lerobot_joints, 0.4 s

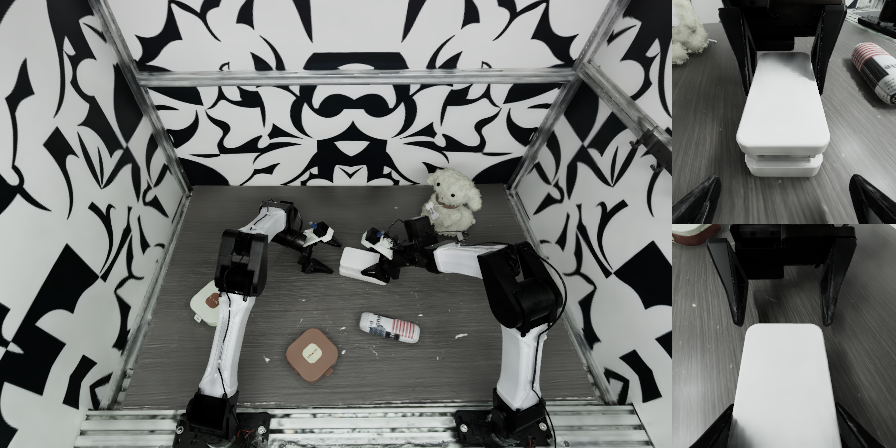R joints 20 118 68 -1 -42 -37, 408 -35 50, 21 79 -58, 96 -27 -1, 65. L joints -10 152 122 -67 69 99, 435 64 38, -25 -90 -36, -97 26 0, 89. Camera -122 67 885, 63 -1 -78, -1 -100 1
{"right_j1.pos": 20.0, "right_j2.pos": 118.3, "right_j3.pos": 68.3, "right_j4.pos": -0.8, "right_j5.pos": -41.6, "right_j6.pos": -37.4, "right_grip.pos": 72, "left_j1.pos": -9.5, "left_j2.pos": 152.3, "left_j3.pos": 122.0, "left_j4.pos": -67.3, "left_j5.pos": 68.5, "left_j6.pos": 99.1, "left_grip.pos": 99}

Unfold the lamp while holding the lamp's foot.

{"right_j1.pos": 20.0, "right_j2.pos": 118.3, "right_j3.pos": 68.3, "right_j4.pos": -0.8, "right_j5.pos": -41.6, "right_j6.pos": -37.4, "right_grip.pos": 27, "left_j1.pos": -11.5, "left_j2.pos": 152.3, "left_j3.pos": 116.8, "left_j4.pos": -56.4, "left_j5.pos": 68.7, "left_j6.pos": 92.9, "left_grip.pos": 100}
